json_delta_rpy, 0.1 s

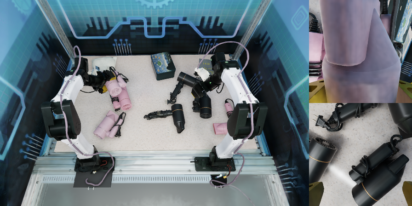R 349 -248 165, 18 26 -95, 61 -79 -10, 89. L 402 239 164, 40 -60 -70, 38 -58 72, 66. Camera -172 -1 943, 50 0 -87, 0 -100 0

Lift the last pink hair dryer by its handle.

{"right": {"position": {"x": -2.5, "y": -10.6, "z": -3.0}, "rotation": {"roll": -0.9, "pitch": 1.0, "yaw": -2.0}, "grip": 0.96}, "left": {"position": {"x": 0.7, "y": 10.2, "z": -3.1}, "rotation": {"roll": 0.5, "pitch": 0.2, "yaw": 2.4}, "grip": 0.28}}
